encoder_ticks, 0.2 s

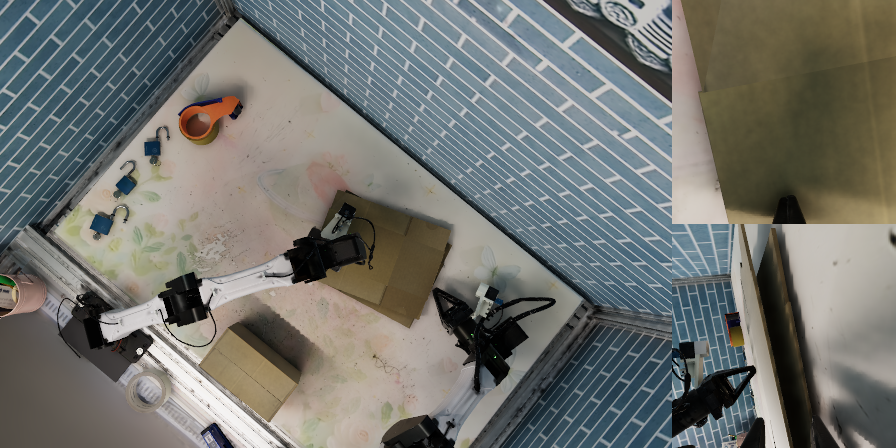R joints -12 155 123 -49 -71 12, 545 -261 27, 26 91 -32, -12 -30 -95, 24. L joints -34 152 141 -63 -12 -40, 490 17 23, 33 4 -94, 14 -99 1, 0. Camera 445 -27 1355, 6 5 -100, 62 -79 0
1913,3809,3453,1493,1237,2187,24,1665,3782,3651,1326,1908,1589,0

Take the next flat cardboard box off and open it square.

1913,3804,3457,1500,1238,2185,24,1665,3782,3648,1326,1909,1591,0
